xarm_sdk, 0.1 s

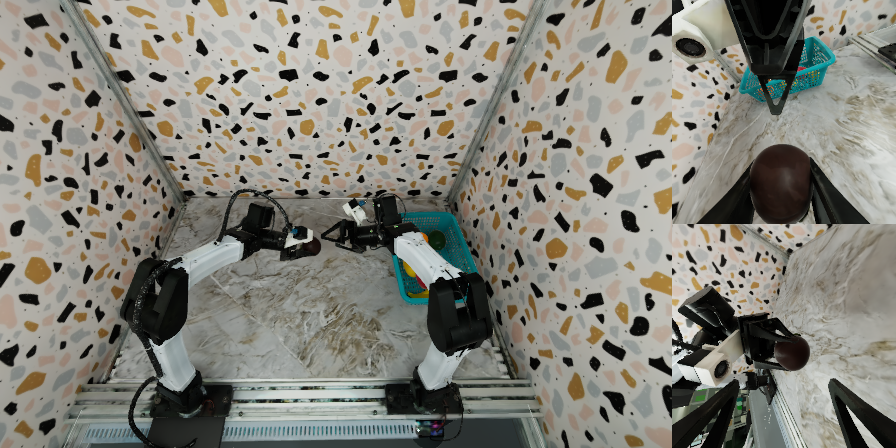R 375 -63 219, 15 90 -40, 30 -43 -85, 92. L 381 -1 179, 12 -90 -42, -95 2 -30, 46. Camera -118 -58 899, 63 -2 -78, -1 -100 1
right.set_servo_cartesian([375.4, -62.7, 219.4, -115.1, -19.7, -0.7])
right.set_gripper_position(838)
left.set_servo_cartesian([380.7, -1.3, 179.3, -144.6, -58.7, -122.2])
left.set_gripper_position(417)

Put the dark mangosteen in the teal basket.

right.set_servo_cartesian([375.3, -63.8, 216.4, -115.3, -19.4, -0.7])
right.set_gripper_position(850)
left.set_servo_cartesian([382.4, -0.2, 185.2, -143.0, -58.5, -123.2])
left.set_gripper_position(17)
